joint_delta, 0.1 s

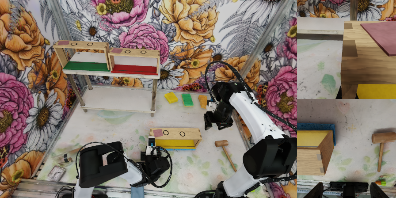R joints 3 94 95 -93 0 1, 272 -292 194, -4 -1 -100, 2 -100 0, 65. L joints -72 112 39 42 -70 -29, 259 10 71, 98 1 -18, 0 -100 -1, 7. Camera -113 50 790, 69 -3 -72, -1 -100 4

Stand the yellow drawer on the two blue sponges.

R647518497545496662499 L501546494476514515493
